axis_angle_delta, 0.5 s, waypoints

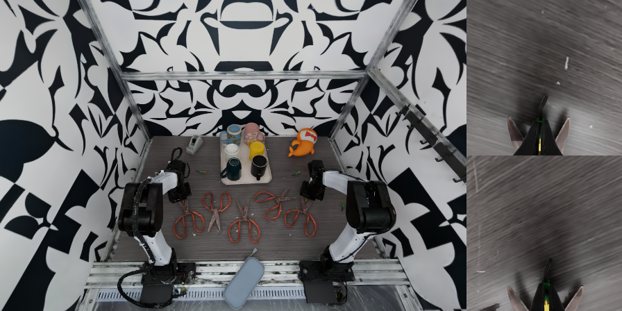R 324 -315 14, 14 -5 -99, -42 -91 -1, 6. L 322 304 14, 14 5 -99, 35 -94 0, 6. Camera -126 69 901, 63 -2 -78, -1 -100 1

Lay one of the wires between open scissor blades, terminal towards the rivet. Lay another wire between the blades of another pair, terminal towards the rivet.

right position: 0.2 -0.2 0.1; rotation: -0.86 -0.35 -0.37 1.5; gripper: 0.0
left position: 0.7 0.3 0.1; rotation: 0.44 -0.78 -0.44 1.1; gripper: 0.0
